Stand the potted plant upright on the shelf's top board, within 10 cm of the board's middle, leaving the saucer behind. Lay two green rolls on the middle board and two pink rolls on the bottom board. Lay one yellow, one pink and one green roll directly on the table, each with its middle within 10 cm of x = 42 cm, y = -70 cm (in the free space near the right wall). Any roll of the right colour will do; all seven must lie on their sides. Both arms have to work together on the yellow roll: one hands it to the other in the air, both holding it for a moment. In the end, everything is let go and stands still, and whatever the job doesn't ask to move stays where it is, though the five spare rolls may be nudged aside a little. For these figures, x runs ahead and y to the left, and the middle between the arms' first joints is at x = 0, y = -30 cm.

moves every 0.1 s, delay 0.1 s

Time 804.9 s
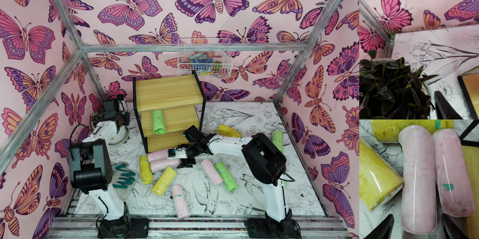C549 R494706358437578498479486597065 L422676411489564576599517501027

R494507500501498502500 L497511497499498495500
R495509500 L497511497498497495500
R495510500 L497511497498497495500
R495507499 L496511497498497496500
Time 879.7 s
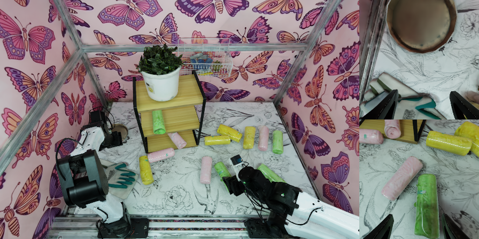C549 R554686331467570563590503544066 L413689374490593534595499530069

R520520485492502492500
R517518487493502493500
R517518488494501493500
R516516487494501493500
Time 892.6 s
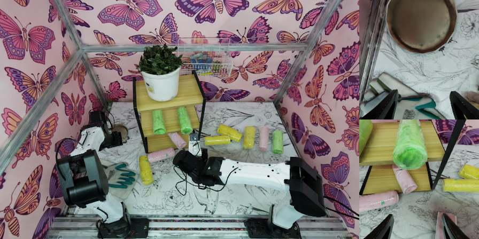C549 R513672355493552585600499508065 L413689374490593534595499530069

R531517474503513500500
R534522469503514499500
R529518474503511498500
R530519477504511498500
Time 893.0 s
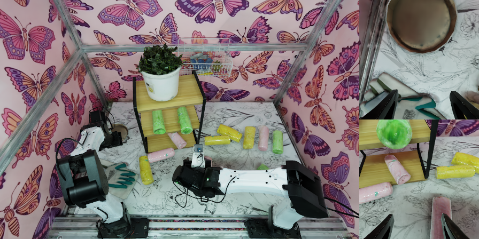C549 R517678345500552586600502499065 L413689374490593534595499530069

R531521479504511496500
R532525479504510495500
R528522481503508494500
R527517486503508494500
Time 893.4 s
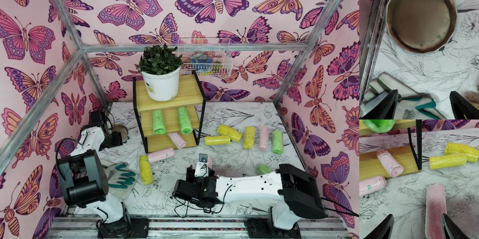C549 R521684339505551586600504492065 L413689374490593534595499530069

R525512489504507494500
R524511490504505494500
R522508491504504494500
R522507492504504493500
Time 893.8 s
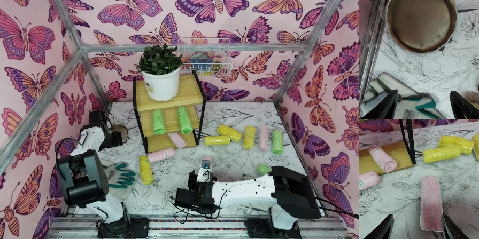C549 R523687336508551586599505487065 L413689374490593534595499530069

R520506494504503493500
R520506494504503492500
R520505495504502492500
R520505495504502491500
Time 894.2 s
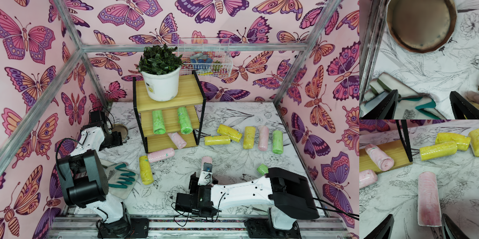C549 R525689334510551586599507485065 L413689374490593534595499530069

R519504496503501491500
R518502498503501491500
R517501499503501491500
R517501499503500491500
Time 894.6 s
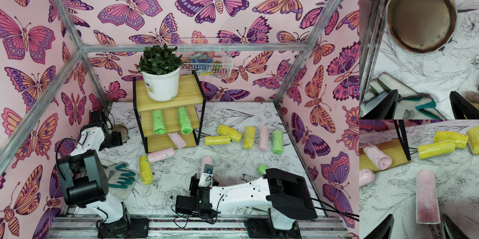C549 R525690333511551585598507483065 L413689374490593534595499530069

R516501499503500491500
R516500499503500491500
R513500500503500492500
R510499500503500494500
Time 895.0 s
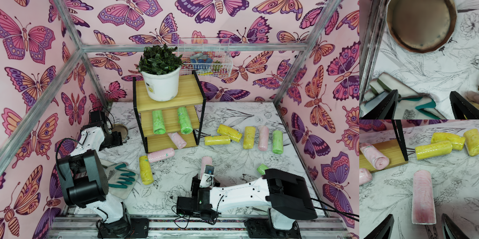C549 R528690333513549586598503483065 L413689374490593534595499530069

R506499500502500496500
R503499500
hold
hold
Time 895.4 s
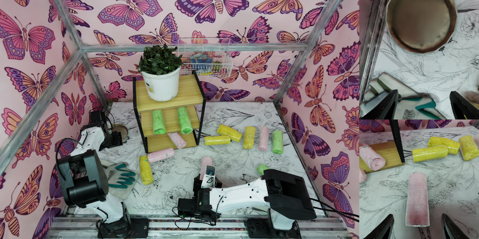C549 R530690333515547587599499483065 L413689374490593534595499530069

hold
hold
R499509503499500501515
R500518506499500501515
R500529510499499501509
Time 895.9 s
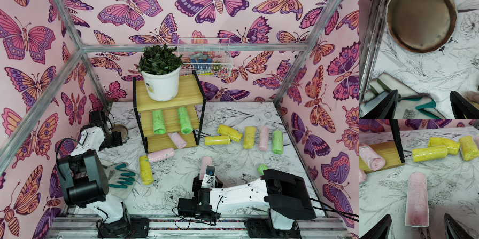C549 R530692333515547587599499483079 L413689374490593534595499530069

R498532512
R495530513
R491519510500499504500
R491515509500499505500
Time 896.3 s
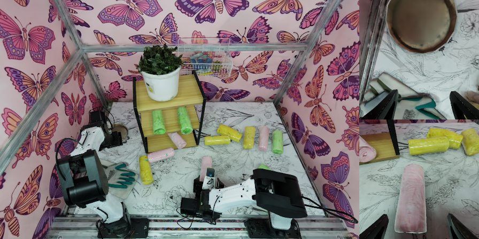C549 R532702335516547587599496484080 L413689374490593534595499530069

R492513508500499504500
R494513508500500503500
R495513508
R495510507
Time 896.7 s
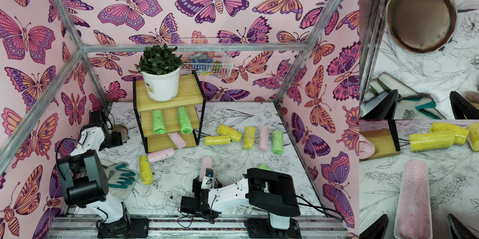C549 R531706337515547587599497484080 L413689374490593534595499530069

R496507506
R496507505
R497508505
R498509506
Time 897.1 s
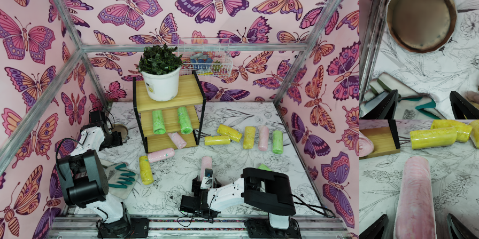C549 R531708338515547587599498484080 L413689374490593534595499530069

R498506505
R496503504
R496501503
R497500503
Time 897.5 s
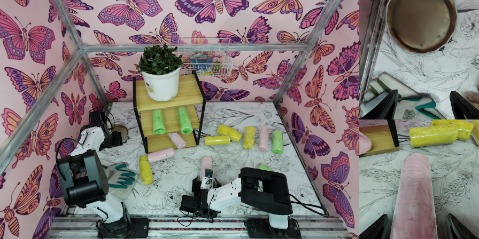C549 R531709338515547587599498484080 L413689374490593534595499530069

R497500503
R497501503
R498501502
R498501501
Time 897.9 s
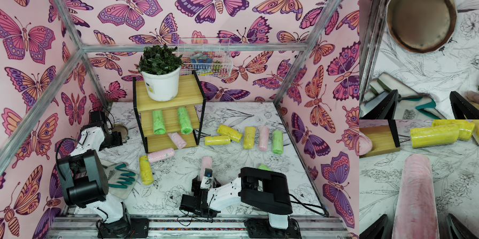C549 R531709339515547587599499484080 L413689374490593534595499530069

R499501501
hold
hold
hold
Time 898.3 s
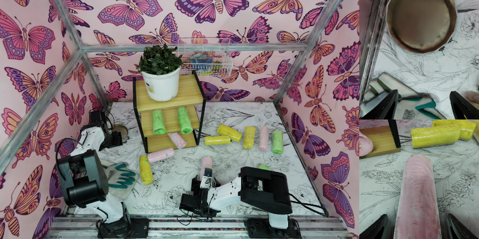C549 R530709339514547587599500484080 L413689374490593534595499530069

hold
hold
R500501499500500500460
R500500499500500500460
R500500499500500500460
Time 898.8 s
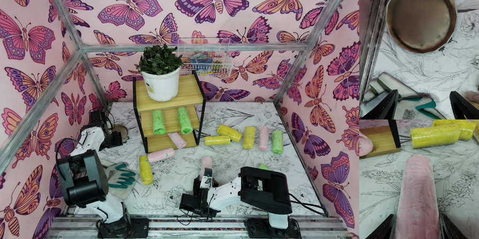C549 R530709339514547587599500484053 L413689374490593534595499530069

R500500499500500500460
R500500499500500500463
R500500499500500500463
R500500499500500500463
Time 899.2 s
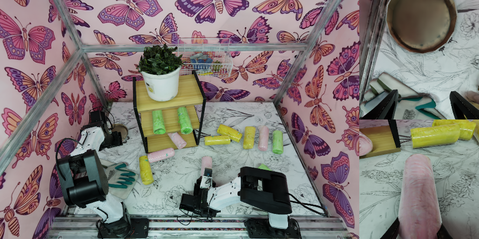C549 R530709339514547587599499484038 L413689374490593534595499530069

R501490501
R502481502500499500490
R506470508499496501490
R509460514499493502490
R513459522499489502490
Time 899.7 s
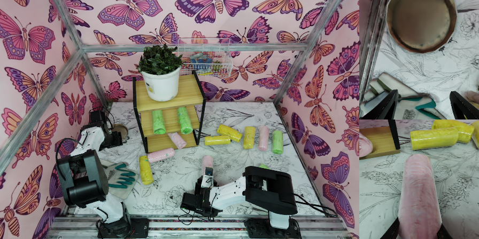C549 R533706340514548587599498485038 L413689374490593534595499530069

R512464527500485502490
R510471531500480501490
R507473534500477502490
R495475527501480504490
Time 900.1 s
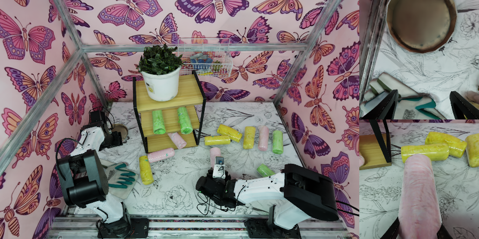C549 R544698347508551586600495494038 L413689374490593534595499530069

R490472528503477505490
R490472531503474505490
R495473529503476505490
R495469533505474506490
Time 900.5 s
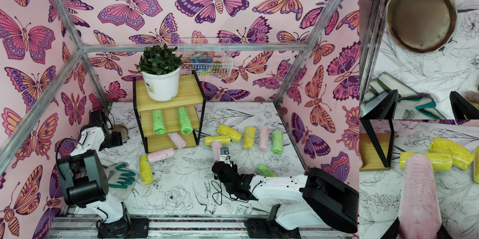C549 R551695357495556583599495509038 L413689374490593534595499530069

R490467534506470507490
R488470528506473507490
R488467530507471507490
R483462534509467508490
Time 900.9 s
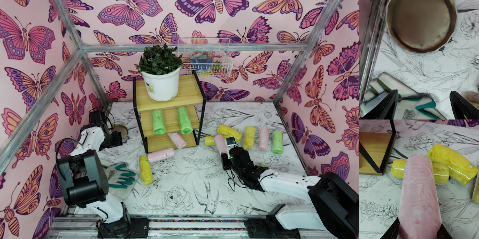C549 R555695365480560578596497527038 L413689374490593534595499530069

R484456543511464509490
R484456546511463508490
R479460541511461507490
R478462537511460507490
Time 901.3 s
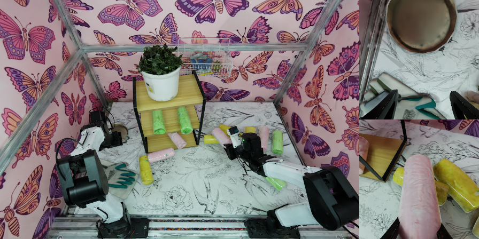C549 R558690377462559571589502546038 L413689374490593534595499530069

R478467534511460507490
R480470532511461507490
R480474531511462507490
R482477530511463507490
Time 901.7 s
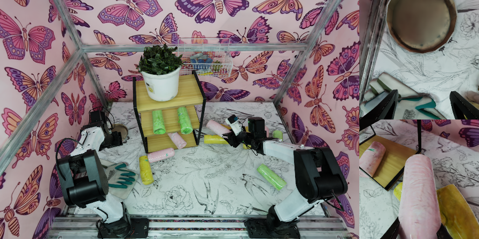C549 R556687392438555555569505573038 L413689374490593534595499530069

R483483530510463508490
R485489528509464508490
R486496527508465509490
R486500524507465510490
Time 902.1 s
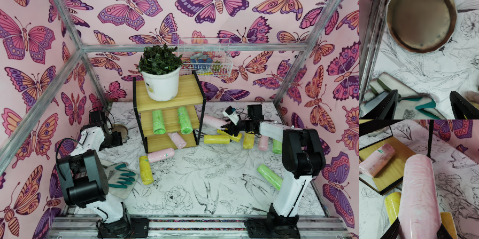C549 R554689405422552536544504590038 L413689374490593534595499530069

R482503519506468510490
R479503514505472510490
R470503505503477510490
R462503503503482510490
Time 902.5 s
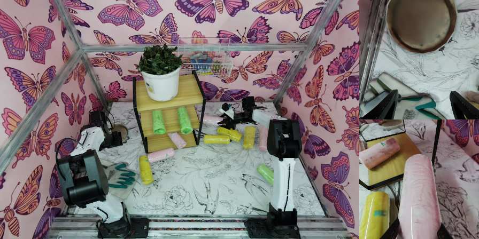C549 R551695415415549519523503597039 L413689374490593534595499530069

R463498499503486509490
R457499497502490508490
R457497499503493508490
R454496504504496508490
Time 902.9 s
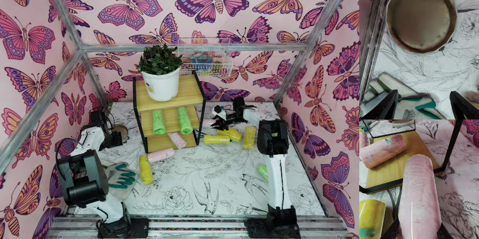C549 R541701415413548508512505599039 L413689374490593534595499530069

R465494506504497508490
R467497506503498507490
R471500507503499506490
R471500508503500506490
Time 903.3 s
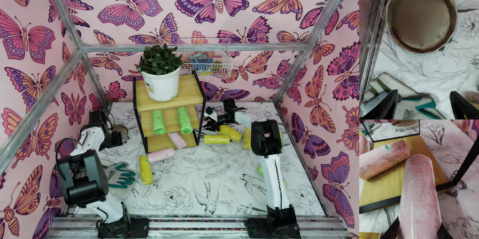C549 R529704415412546506509504599039 L413689374490593534595499530069

R476498508504500506490
R476496506504499505490
R479496505504498505490
R482496505503499505490
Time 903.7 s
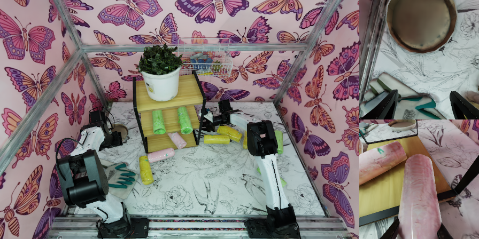C549 R523706416411545507510504599039 L413689374490593534595499530069

R484496505503499505490
R485496505503499504490
R485497504503498504490
R484498504503498503490
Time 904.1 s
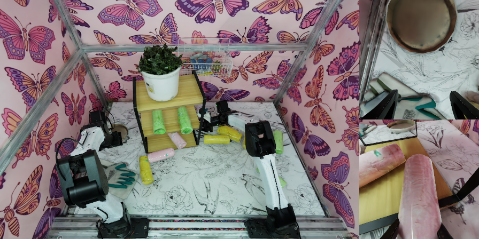C549 R521706417411544508511504599039 L413689374490593534595499530069

R483499503503498503490
R485499502503498503490
R486499501503497503490
R489499500502498503490
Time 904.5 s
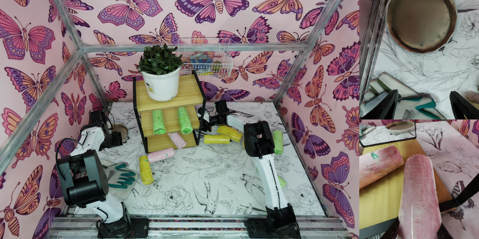C549 R519706417410544508511503599039 L413689374490593534595499530069

R492500501502498502490
R494500500502498502490
R494500500502498502490
R494499500502498502490
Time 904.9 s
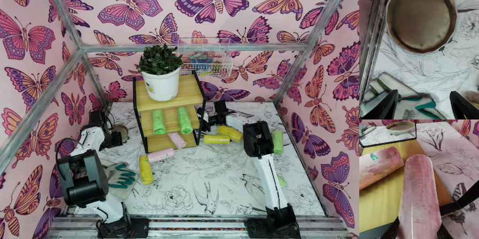C549 R518706418410544508510502599039 L413689374490593534595499530069

R495499500
R497499499
R498499499
hold
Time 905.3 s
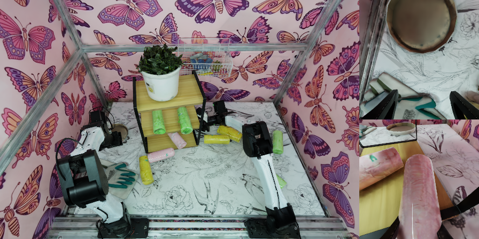C549 R517706418410542508509501600039 L413689374490593534595499530069

hold
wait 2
R500499499499500500527
R500500499499500500527
R500500499499500500525
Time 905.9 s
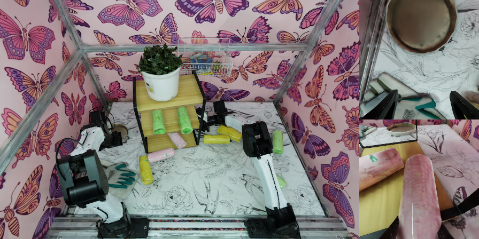C549 R517707418410542507509501600064 L413689374490593534595499530069

R501498500
R502495502
R502495502
R502495502
R507493502
R512491501
R515490499
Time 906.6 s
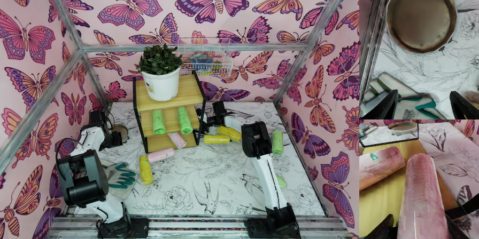C549 R516708417410543506508503600065 L413689374490593534595499530069

R520488500
R522486499
R521482498
R521478496503499501500
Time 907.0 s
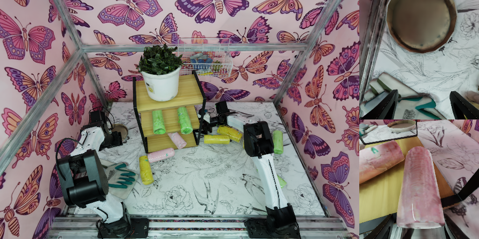C549 R522709417410543507509505599065 L413689374490593534595499530069

R522473496504499501500
R521465497504499501500
R519461497504499500500
R513455497503499499500
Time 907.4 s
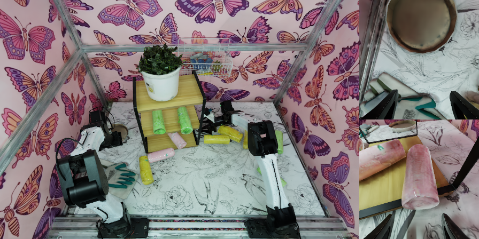C549 R528706417410543507510505599065 L413689374490593534595499530069

R507450497503499498500
R510451498504499499500
R517454499504499500500
R522464499504499501500
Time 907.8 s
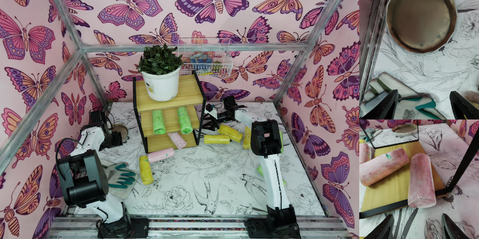C549 R530696416411545506509505600065 L413689374490593534595499530069

R523471499503500501500
R519476497503499502500
R513476496503499502500
R510474496504498502500
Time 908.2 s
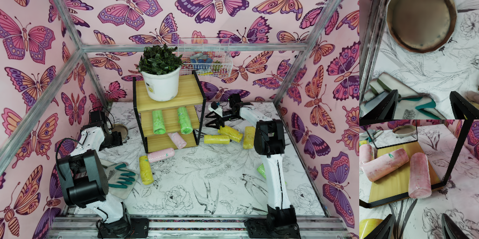C549 R537695416411545506510506599065 L413689374490593534595499530069

R507473498505499502500
R508472499506499503500
R510473500505499503500
R510474499505499503500
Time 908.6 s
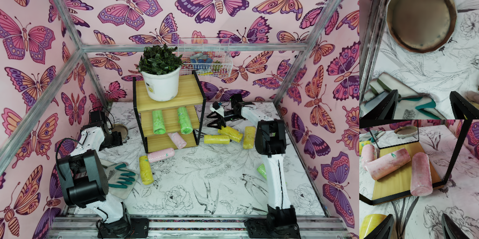C549 R538694415410544505509506599065 L413689374490593534595499530069

R508476499505500502500
R505478499504500502500
R502478499504499501500
R502480498503499501500
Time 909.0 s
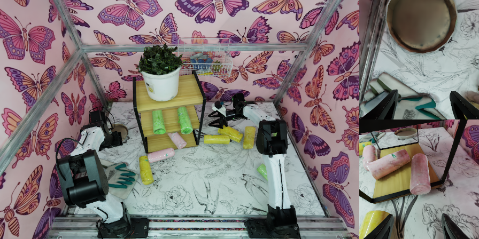C549 R540693416410543506509505599065 L413689374490593534595499530069

R502480499504499501500
R502481499504500501500
R502482500504500501500
R502485500503500501500
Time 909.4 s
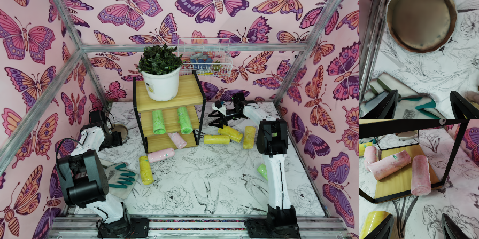C549 R540691415410543506508503600065 L413689374490593534595499530069

R502494499
R501504499
R500507499
R500507499
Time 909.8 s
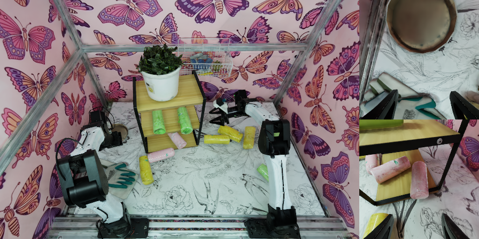C549 R541686416409541507508500600065 L413689374490593534595499530069

R499507498
R500507498
R500506499
R499503500
R499502500
R499503501
R500502500
R500502500
R499502500
R500503500
R499502500
R499502500
R500502500
R500502501
R500502501
R500502500
R500502500
R500502501
R500502501
R500502501
hold
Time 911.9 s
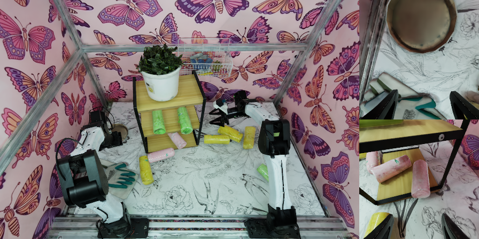C549 R541687415409542507508501600065 L413689374490593534595499530069

hold
hold
hold
hold
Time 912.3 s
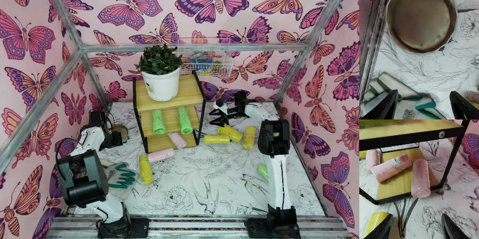C549 R541688415409542507508502600065 L413689374490593534595499530069

done
